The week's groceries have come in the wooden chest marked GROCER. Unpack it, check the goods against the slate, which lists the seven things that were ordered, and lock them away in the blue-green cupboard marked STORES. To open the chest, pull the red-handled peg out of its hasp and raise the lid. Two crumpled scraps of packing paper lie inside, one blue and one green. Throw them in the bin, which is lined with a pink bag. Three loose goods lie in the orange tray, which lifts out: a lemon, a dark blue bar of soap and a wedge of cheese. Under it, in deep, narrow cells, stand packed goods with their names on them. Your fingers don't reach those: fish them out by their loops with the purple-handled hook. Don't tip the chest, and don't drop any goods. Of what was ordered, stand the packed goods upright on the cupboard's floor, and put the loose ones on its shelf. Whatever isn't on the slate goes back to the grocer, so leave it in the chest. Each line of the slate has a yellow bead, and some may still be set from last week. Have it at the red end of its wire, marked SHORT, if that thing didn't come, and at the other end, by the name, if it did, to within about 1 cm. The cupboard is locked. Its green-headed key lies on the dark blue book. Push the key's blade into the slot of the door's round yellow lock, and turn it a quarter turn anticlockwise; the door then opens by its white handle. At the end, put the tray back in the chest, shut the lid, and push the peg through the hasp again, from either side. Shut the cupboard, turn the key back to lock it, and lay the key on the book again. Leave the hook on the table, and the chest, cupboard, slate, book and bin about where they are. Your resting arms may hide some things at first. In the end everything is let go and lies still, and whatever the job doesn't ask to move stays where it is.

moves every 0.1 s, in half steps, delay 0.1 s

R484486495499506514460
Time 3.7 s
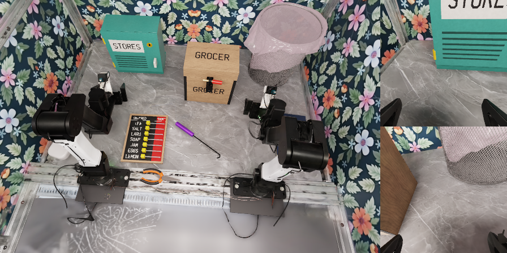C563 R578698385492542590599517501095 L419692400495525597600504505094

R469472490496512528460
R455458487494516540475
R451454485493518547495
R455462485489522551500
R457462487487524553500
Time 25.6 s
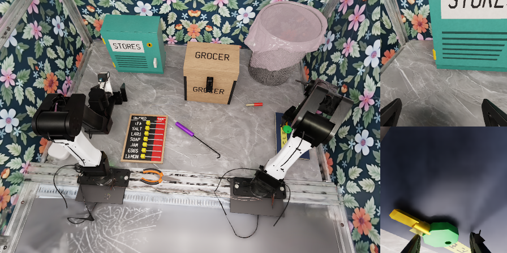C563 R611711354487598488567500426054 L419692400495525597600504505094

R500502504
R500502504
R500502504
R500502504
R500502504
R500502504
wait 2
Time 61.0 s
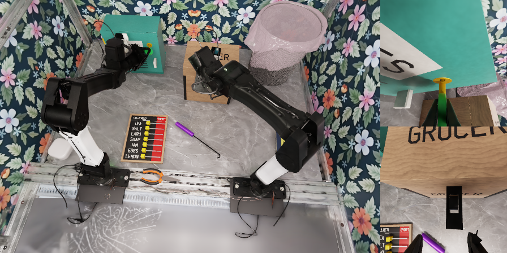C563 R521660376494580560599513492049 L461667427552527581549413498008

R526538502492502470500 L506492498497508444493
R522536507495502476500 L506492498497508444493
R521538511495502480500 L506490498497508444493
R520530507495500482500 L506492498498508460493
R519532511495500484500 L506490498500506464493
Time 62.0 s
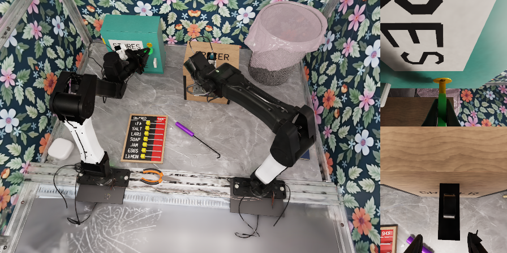C563 R522667378500582558600505493049 L461666427559499580498400500008

R519528515497504488500 L506490500500506474493
R519526511497502488500 L506492500501506484493
R518520507497502488500 L504492500502504492493
R520518505497502488500 L506492500502504496493
R520518505495504490500 L506492500
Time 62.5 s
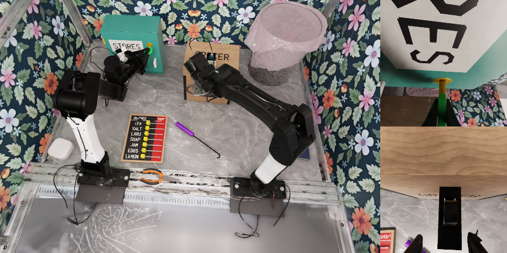C563 R521668379500581558600504493049 L461666427559494580489401500008

R520518505495504490500 L506492500
R518516503495504490500 L504492500
R514512499498502492500 L504492500
R510508497498500494500 L504492500
R508504496 L504492500
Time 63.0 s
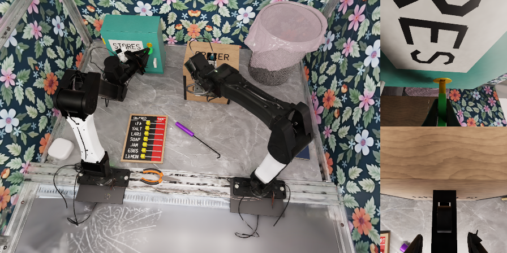C563 R523671380504582557600501492049 L461666427560493580488401500008

R504500498 L502492500
L502492502
L502492502
L502492500
L502492502
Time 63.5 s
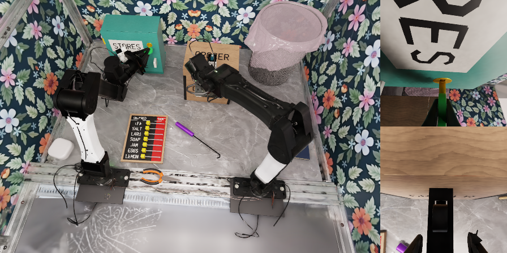C563 R524671380505582557600499492049 L461666427560493580488401500007

L502494502
L502494502502502500540
L500494502502500500540
L498500500500500502540
L498532496490498505514
L498534496490498505508
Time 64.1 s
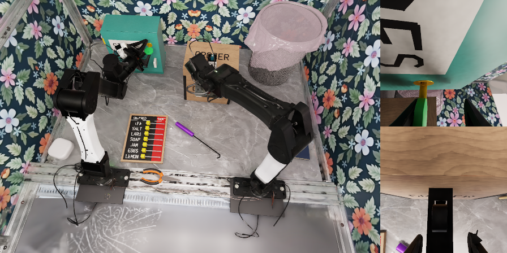C563 R524671380505582557600499492049 L461661427561487578485401495059

L498534496490498505500
L498534496490498505500
L498530496490498505500
L498522500492498504500
L498514502
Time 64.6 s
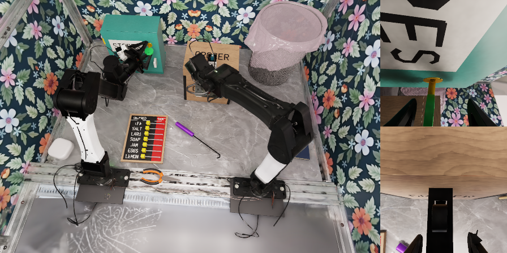C563 R524671380505582557600499492049 L461664427561491579486401499059

L498504502
hold
hold
L498494500
L483498477
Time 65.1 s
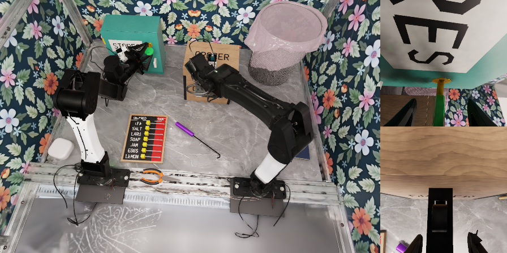C563 R524671380505582557600499492049 L461666427561493579487401501059

L465500456
L454500435502496502500
L448484429508492506500
L458472434512494507500
L472494442509488513500
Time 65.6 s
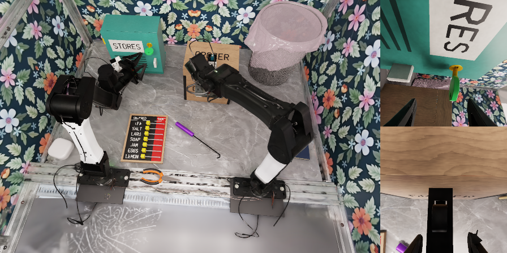C563 R524671380505582557600499492049 L453671415556499583490401506059

L477520447503482520500
L484524463501482518500
L504532500499482514500
L528536530499484512500
L541554546495484512500
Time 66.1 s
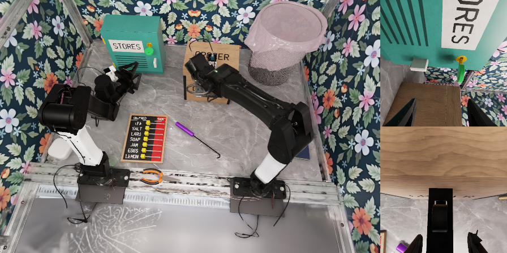C563 R524671380505582557600499492049 L452676409549506587499400507059

L540558562495482510500
L534548566496482508500
L526532559498484506500
L519520553500488504500
L515516547500492504500
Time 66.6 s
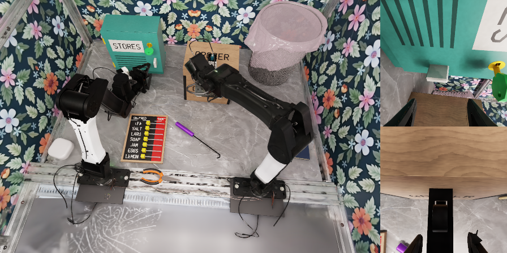C563 R524671380505582557600499492049 L460686418542512590504401511059

L510512535
L514514533
L516512531
L518512533
L515510523
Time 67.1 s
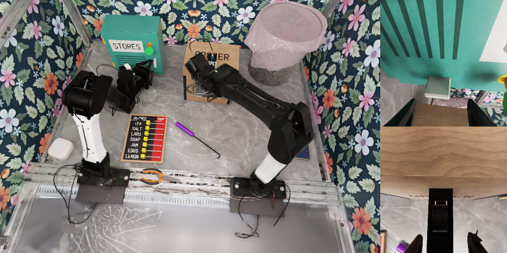C563 R524671380505582557600499492049 L461687424539512591505401511059

L513510519
L513512521
L516510525
L516510525
L517510523
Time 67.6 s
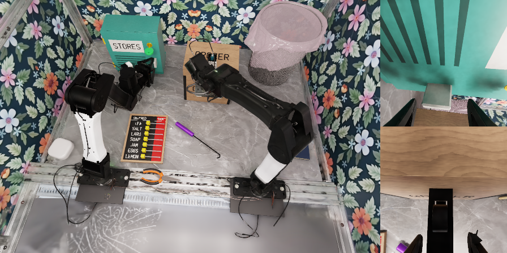C563 R524671380505582557600499492049 L462687427539512591505401511059

L515510517
L513510513
L509510509
L509508509
L509508509
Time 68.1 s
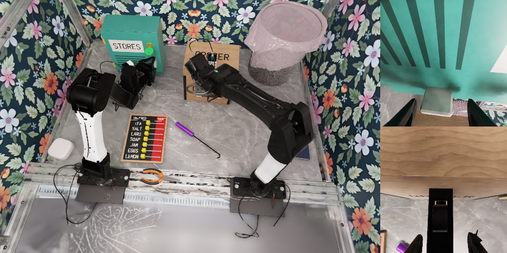C563 R524671380505582557600499492049 L463688429539513591505401512059

L509508509
L506506506
L504502502
L502498502
hold
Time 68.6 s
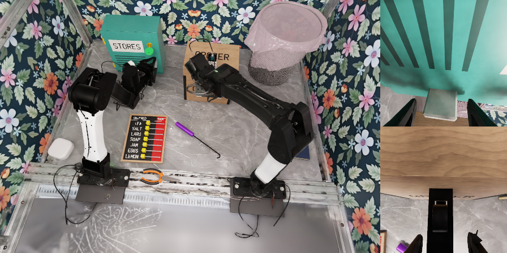C563 R524671380505582557600499492049 L464689430540513591505401512059

R500500500500500500495 L502498502500500498495
R500500500500500500495 L500502500500500498495
R500500500500500500494 L500502500500500498494
R500500500500500500494 L500500500500500498494
R500500500500500500494 L500496500500500498494
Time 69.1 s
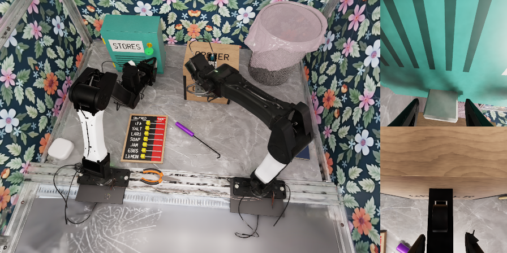C563 R524671380505582557600499492040 L464689430540513591505401512051

R500500500500500500494 L500496500500500498494
R500500500500500500494 L500496500500500498494
R500500500500500500494 L500496500500500500494
R500500500500500500494 L500496500500500500494
R502500500500500500494 L500496500500500500494
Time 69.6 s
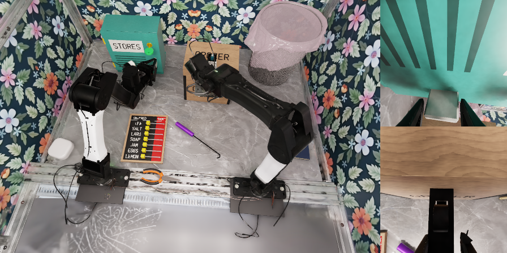C563 R523671380504582557600500492030 L464689430540513591505401512040

R504500500500502498494 L500496500502500500494
R506500500500502498494 L500496500500500500494
R506500500500502496494 L500496500500500500494
R506500498500502496495 L500496500500500500495
R506500498500502496495 L500496500500500500495
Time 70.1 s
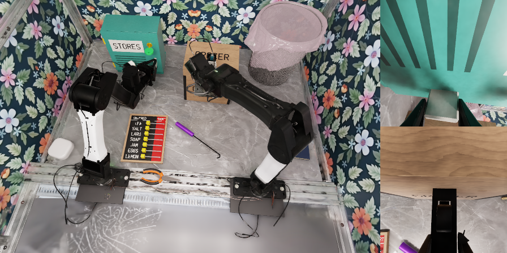C563 R523671380503582557600501492026 L464689430540513591505401512037

R506500498500502496507 L500496500500500500507
R506500500
R506500500
R506500500
R506502500
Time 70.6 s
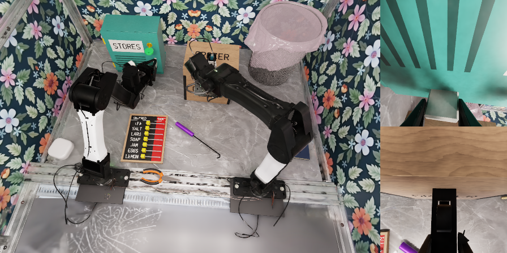C563 R523671380504582556600501492026 L464689430540513591505401512037

R506502500
R506502500
R506502500
R506502500
R506502500
R506502498
R506502500
R506502498
R506502500
R502484502508500498500 L497498482502504500500
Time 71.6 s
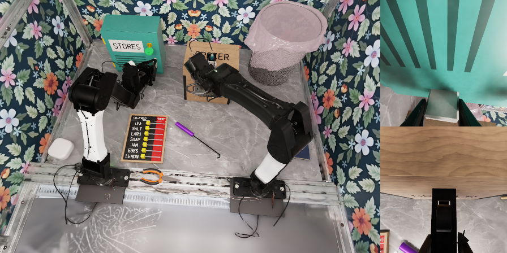C563 R523671380504582557600501492026 L464689430540514591505401513037

R496466504514502497500 L494498464500510500500
R499444510522502497500 L489498445500518500500
R501422516528502496500 L486498431500524500500
R503404524534500496500 L484498427502530498500
R504390530538500498500 L479496425502530498500
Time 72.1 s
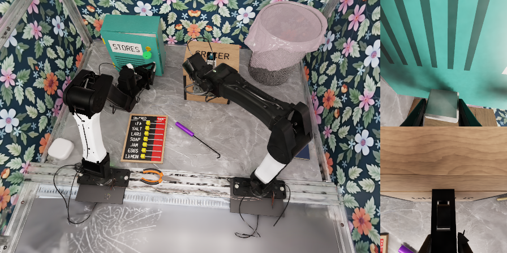C563 R523667380508579561599497490026 L462689421547516587508401514037

R502378540542498501500 L475496425502530498500
R501370546546498503500 L471496424502528498500
R501366556550498505500 L467496424502526498500
R500364564554500505500 L461494424502524496500
R501364574556500505500 L455494427502524496500
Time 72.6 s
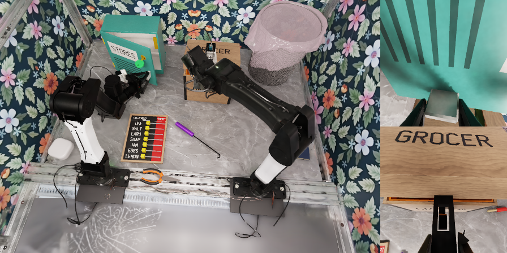C563 R524655383510571570600494493027 L456689408560518578510402515037

R501360584559500506500 L452494429504524498500
R502360594563502510500 L448494433504520498500
R499380584555504515500 L465494452504514498500
R499386588553504517500 L461492454504512498500
R500394594551504515500 L453492453504510498500
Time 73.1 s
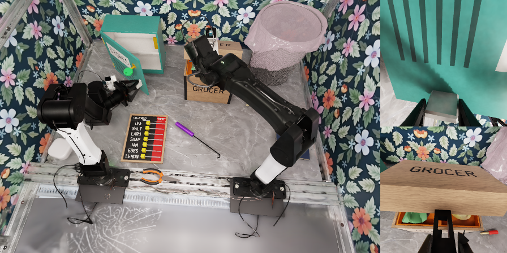C563 R525641391511556582599490494026 L447689398567518572511402515037

R500396604553502515500 L437492446502510498500
R501404610553502513500 L429492448504508498500
R501418612551500509500 L427492452506506498500
R499432612547498507500 L423490459506500500500
R499442614545496507500 L422490463508494500500
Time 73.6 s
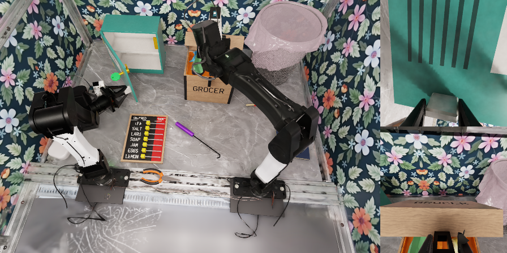C563 R526627406511533594599495490026 L432689389568519571509402517037

R499454614542494505500 L418490471508486502500
R499466614540492502500 L416490475510484503500
R497476614538492500500 L415490483510480503500
R497486612536490498500 L413488489510476505500
R494496607534488496500 L420488495510478505500
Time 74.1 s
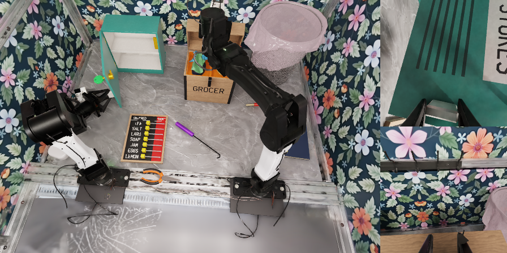C563 R529619424515510598599499485025 L415690385556519580505402519036

R494504595530488494500 L428488500510480507500
R493510581526486494500 L438488504510484505500
R490514559516486495500 L460488504510492505500
R489518551514486495500 L464488508510494505500
R489520547512486495500 L466488508510496505500
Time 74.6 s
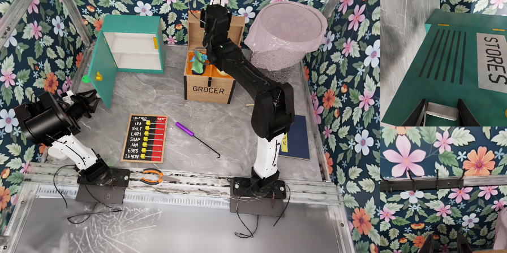C563 R530617435515495599599500485025 L405690385546519587504402520036

R489520549512486495500 L461488510510494505500
R489522545510486495500 L463488510510494505500
R489522543510486495500 L467488512510496505500
R488522539508486496500 L469488512510496505500
R488524541508486498500 L467488512510496507500
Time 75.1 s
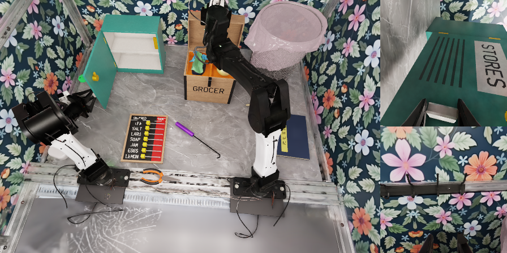C563 R530617440515489598599499485025 L400690386542519588502402520036

R488524539508486498500 L469488512510496507500
R488524535506486498500 L473488512510496507500
R486524527504486496500 L479488509510498507500
R487524523502486496500 L481488509510498507500
R485524523502486496500 L483488509510498507500
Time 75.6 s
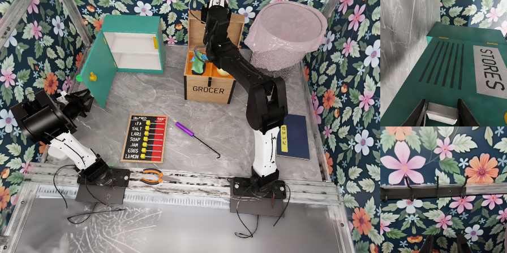C563 R531618442515487598599500485025 L398690387541519589502402520036

R485524523502486498500 L483488509510498507500
R485524523502486498500 L483488509510498507500
R485524519500486496500 L485488509510500507500
R485522513498488496500 L492488506508500507500
R487522509496492496500 L498488504508502506500
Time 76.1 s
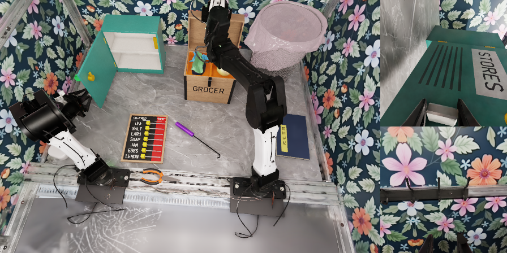C563 R531618444512483598599500488025 L396690387539518590502402519036

R486520505494494496500 L502488504506504506500
R488520503494496496500 L502490504506502506500
R488520503494496496500 L502490502506502506500
R490520501494498496500 L500490502506502506500
R490520501494498498500 L502490502506502506500
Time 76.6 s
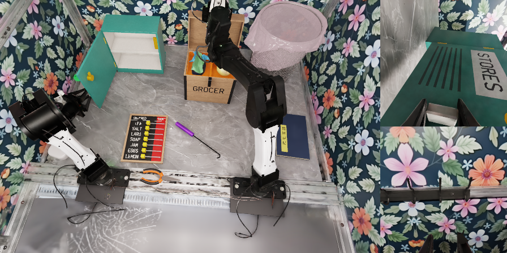C563 R531618445511483598599500489025 L395690387539518590502402518036

R490520501494498498500 L502490502504502504500
R490518501494498498500 L502490502504502504500
R492518500494498496500 L502490500504502504500
R494518502494498498500 L502490500504502504500
R494518502 L502490500504502504500
R494516502 L502490500504502504500
R494516500 L502490502
R494516500 L502492500
R492516500 L502492500
R494514500 L502492500
R494514500 L502492500
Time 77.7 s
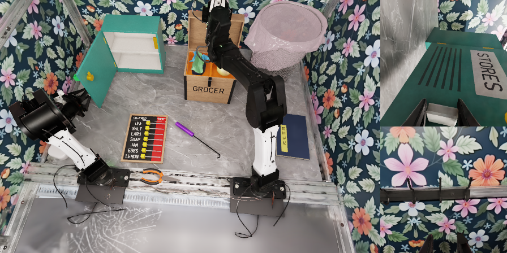C563 R531618445511483598599500489025 L395689388539517591503402518036

R494516502 L502494500
R492514500 L502494500
R494516500 L502494500
R494516500 L502494500
R494516502 L502494500
R494516502 L502494500
R494516500 L502496500
R494516500 L502496500
R494516500 L502496500
R494516502 L502496500
R494516500 L502496500
R494516500 L502496500
R494516500
R494516500
R494514500
R494516500
R494516502
R494516500496498498523 L500502500498500498526
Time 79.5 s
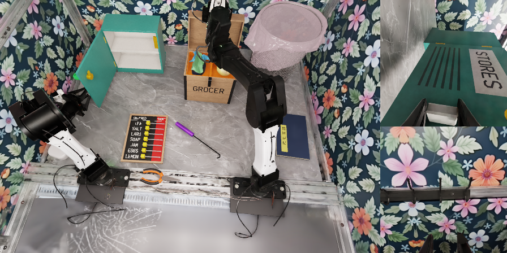C563 R531618445511483598599500489025 L395688388539517591505401516036

R494514500496498498523 L500502500498500498526
R494490498504498502513 L500506500498500496514
R499446488514498505500 L498520498492498493500
R501434488518500507500 L498520498492498493500
R501436488518500507500 L498520498492498493500
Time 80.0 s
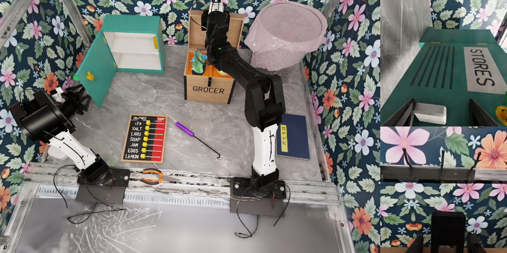C563 R530629447510493599599495489047 L396686388540515591508401513062

R503436488516500507500 L498518498492498493500
R501438488516500507500 L498518498492498493500
R501442488516500507500 L486512473494498492500
R501450488514500505500 L475508445494498492500
R501462490510500503500 L473506419487498489500
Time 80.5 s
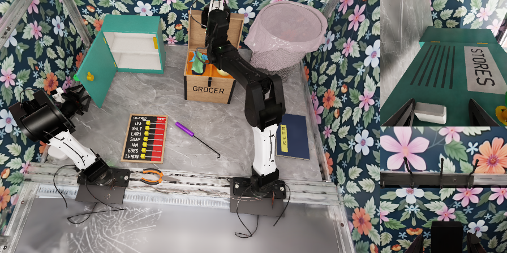C563 R530625447510489599599497489047 L395686386541514590507401512062

R501472490506500504500 L478508407481496485500
R502478492 L515536419462496468500
R502484492 L546572429445494447500
R499492484 L570592434430492436500
R496504474 L578594431424492435500
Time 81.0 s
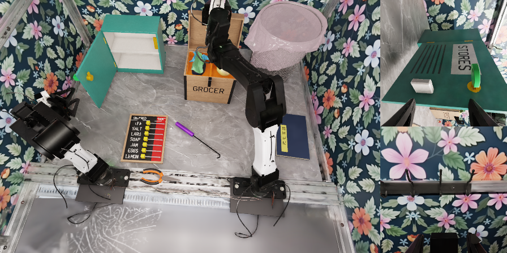C563 R530621445510486598599498489047 L392680375540518590509402515062

R496514462 L588586433420498445500
R497530456494500498500 L598582430415502455500
R497544456484502499500 L614578429416512469500
R499552458476504499500 L622574424419520479500
R501558458470504500500 L616568423423526491500
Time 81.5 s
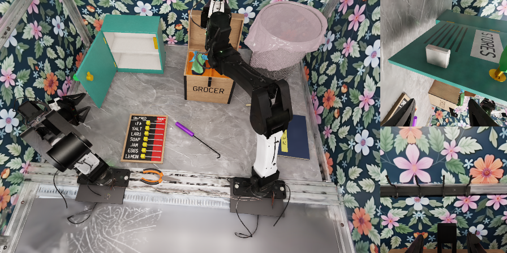C563 R528618436508485599600499492047 L404682370547537580503408540062

R502568460464504500500 L607564419428528498500
R504580464458504501500 L595558420434530506500
R504590468454504499500 L587554419441532512500
R502600468452504497500 L577552417445532515500
R502604466450504497500 L571550418447534519500
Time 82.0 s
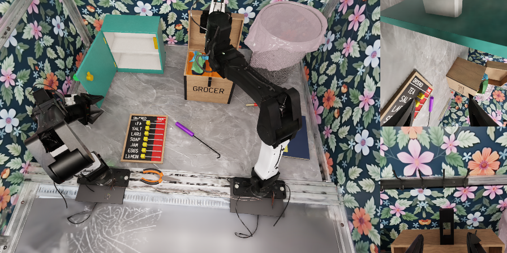C563 R528618427507499600600501493047 L419683367556555561527418550062

R504604464450504497500 L565546418451534523500
R504602462450504497500 L559542418453534525500
R506596462452506497500 L551540417458532529500
R508588459452506497500 L545538419460532531500
R507578457454506499500 L541536419464532532500
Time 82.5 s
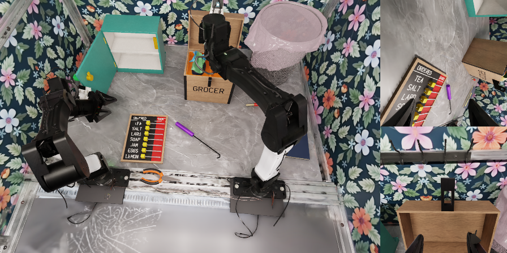C563 R526628420506521598600500494047 L430681364557568546555427540062

R509570455456506499500 L537534422466532534500
R509566451458506499500 L534532426472532536500
R507568451458506499500 L528532426474530538500
R505570450456504499500 L522532429476530540500
R507572449456504499500 L516532433476528542500
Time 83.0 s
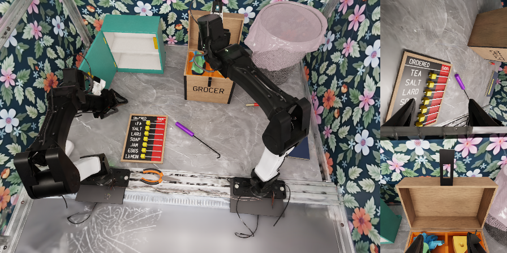C563 R526632412506539592600501493047 L441677362554575538576437517062

R507572447454504499500 L512530435481528543500
R507574445454504499500 L506530438483528545500
R505572446454504497500 L502530440485528545500
R505578446454502497500 L499530444487526547500
R505582448452502495500 L495530446491526549500
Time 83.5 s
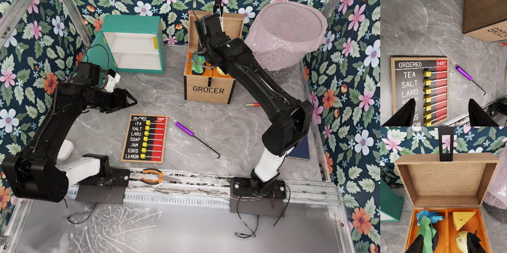C563 R525635404504554584600503493047 L450671360549580536587451490062

R507588447450504495500 L493532448493526551500
R506578462459504492500 L477538453487514543500
R505582476463504492500 L471540458487512543500
R505590490467504490500 L469542458487510543500
R506588496469504490500 L473542458487514543500
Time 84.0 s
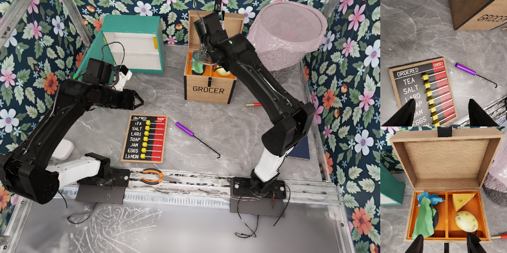C563 R525639398502565576600505493047 L456667359545581538589465470062

R506578500475504489500 L468548460482506539500
R508574504477504489500 L462550462480504539500
R510574505479504489500 L462552462480504539500
R513578509479504489500 L466550462482506539500
R511580511479504489500 L466550464482506539500
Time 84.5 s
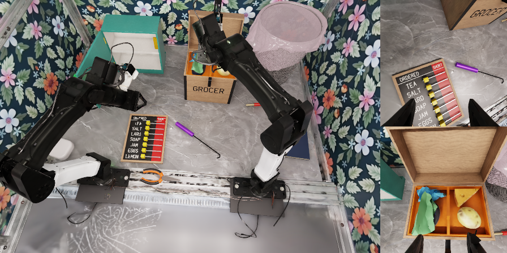C563 R524641398501567574600505494047 L459664358543581539587474459062

R511584511479504489500 L466550466484506541500
R511582511479506487500 L460554466480502537500
R513578509479504487500 L456558467478496535500
R510574507481504487500 L450560469476492534500
R512568505481504489500 L452560469476492532500
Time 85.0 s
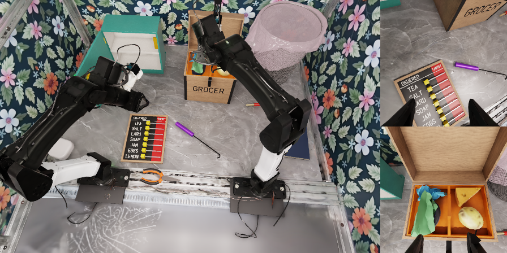C563 R524643399501568573600505494047 L461663358542582540586479453062

R512566505481506489500 L452560467476492532500
R512568505481506489500 L454560467474492530500
R512562503483504489500 L456556467476494528500
R512544497487504491500 L464546468479494523500
R510520493492502494500 L470536470483496517500
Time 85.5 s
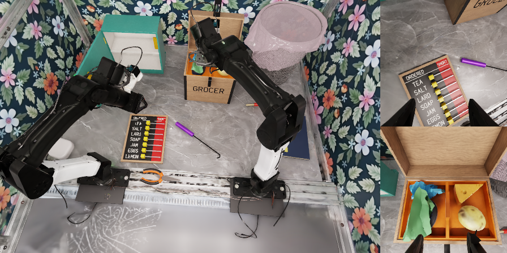C563 R525651400505573568600500493047 L457667357534586537588484456062

R506502496 L478528473485498513500
R504498498 L485520479488498507500
R502496500 L493512488492500502500
R500494502 L498506494
R500494502
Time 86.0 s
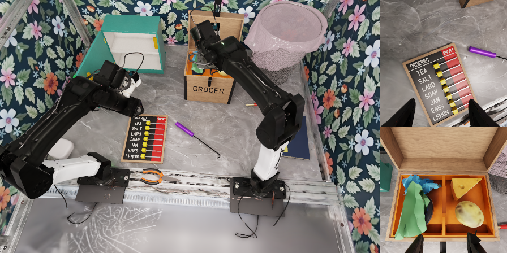C563 R526652399506574567600499492047 L454670353528590532590487458062

R500494502
R498494502 L504498502
R498494502 L504498502
R500494502
R500496502
hold
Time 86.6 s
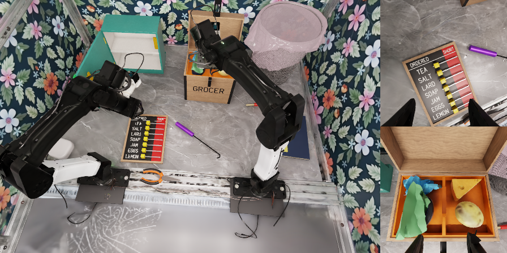C563 R525652399506574567600499492047 L454671353528591532589487457062

hold
hold
hold
hold
R478494507502506500519
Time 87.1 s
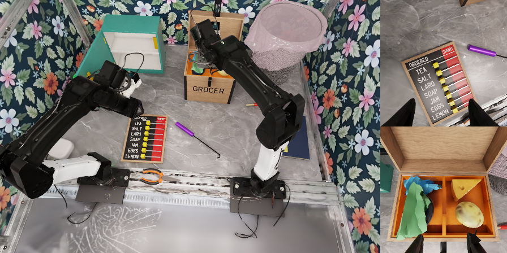C563 R525651399506574567600499492047 L455671353529591531589486457062

R461490512504510500519
R453488515504512500510
R466498500502508498500
R476500493500508496500
R484498493500510496500
